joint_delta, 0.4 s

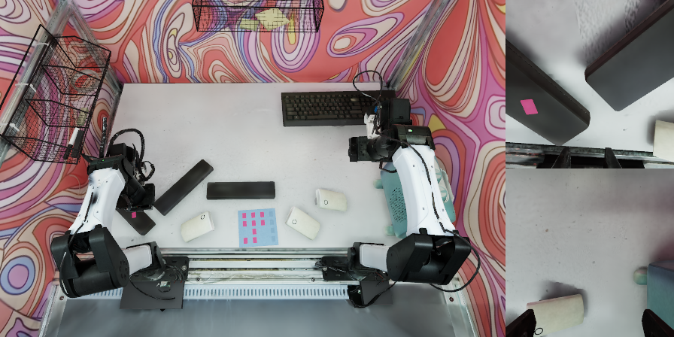R joints -4 75 73 -65 -1 -4, 293 -321 209, 40 0 -92, 0 -100 0, 80. L joints 11 71 48 -69 0 5, 170 336 91, -4 -2 -100, 13 -99 2, 23. Camera -142 -2 945, 46 1 -89, 0 -100 -1

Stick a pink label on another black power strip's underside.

R500500500500500500499 L327505529438534342501
